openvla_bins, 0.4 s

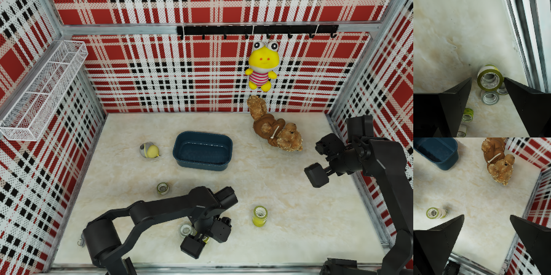R 362 93 765, -12 24 96, 88 -42 21, 86. L -12 322 818, -1 64 77, -47 67 -57, 60. Camera 877, -1 -64 -77

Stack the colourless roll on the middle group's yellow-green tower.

128 128 128 128 128 128 255 129 118 117 128 138 142 178
